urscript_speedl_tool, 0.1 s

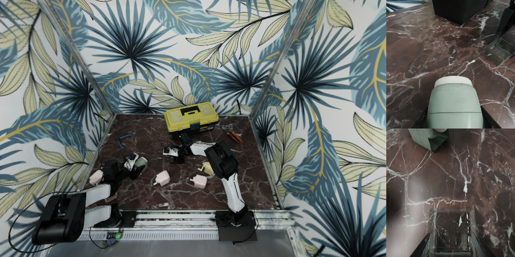R -119 874 430, -70 71 -5, -7 0 100, 49. L -302 837 376, 46 53 72, 85 -1 -53, 56. Camera 896, 2 79 62, 100 -2 0

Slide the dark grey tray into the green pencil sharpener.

speedl(in_tool([0.065, -0.004, -0.021, 0.17, -0.40, -0.10]), a=5) # right
rq_move(152) # right
speedl(in_tool([0.009, 0.004, -0.011, -0.49, 0.00, 0.33]), a=5) # left
rq_move(122) # left
